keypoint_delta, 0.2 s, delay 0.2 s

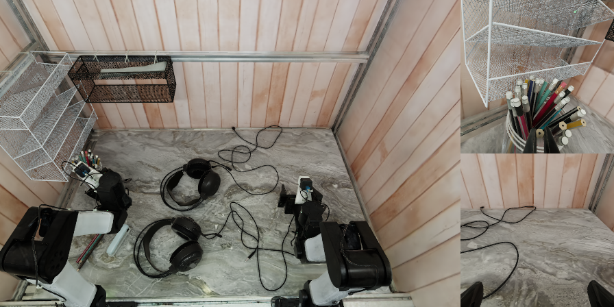R 238 782 480, 3 20 98, 100 -1 -3, 94. L -464 722 503, -75 7 66, 63 -24 74, 7. Camera 889, 0 78 63, 100 -1 0

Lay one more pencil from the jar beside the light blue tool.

R500500500 L501482489497505496503502502
